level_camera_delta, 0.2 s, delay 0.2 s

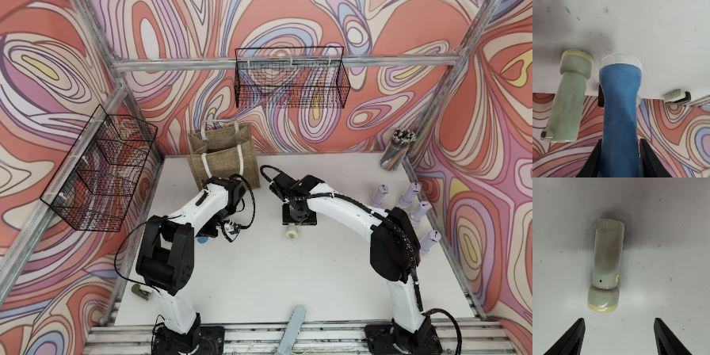R 95 782 434, 7 98 21, 100 -6 -5, 64. L -249 755 390, -66 75 -1, 7 4 -100, 33. Camera 882, -2 78 63, 100 2 0

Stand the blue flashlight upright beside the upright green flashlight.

R486517503504509505501 L484503499496506505467
